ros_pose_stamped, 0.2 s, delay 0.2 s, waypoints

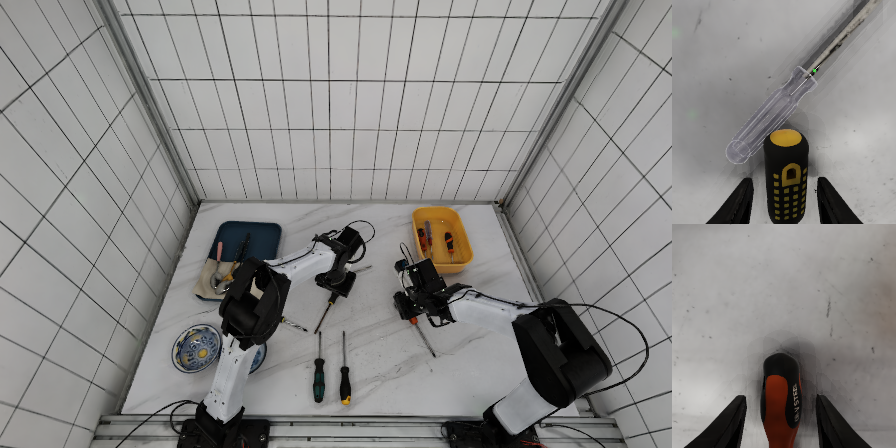R 329 -144 30, 44 20 -88, 41 -91 -1, 51. L 375 49 21, 15 -7 -99, -43 -90 0, 47. Camera -115 53 891, 65 0 -76, 0 -100 0
right_pose: {position: {x: 0.3291, y: -0.1442, z: 0.0301}, orientation: {x: -0.947, y: -0.200, z: -0.244, w: 0.055}}
right_gripper: {position: 0.0510}
left_pose: {position: {x: 0.3753, y: 0.0487, z: 0.0211}, orientation: {x: 0.972, y: -0.222, z: 0.080, w: 0.020}}
left_gripper: {position: 0.0474}

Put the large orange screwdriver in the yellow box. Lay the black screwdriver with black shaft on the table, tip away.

right_pose: {position: {x: 0.3253, y: -0.1450, z: 0.0140}, orientation: {x: -0.951, y: -0.204, z: -0.227, w: 0.052}}
left_pose: {position: {x: 0.3725, y: 0.0498, z: 0.0148}, orientation: {x: 0.972, y: -0.222, z: 0.072, w: 0.018}}
left_gripper: {position: 0.0467}
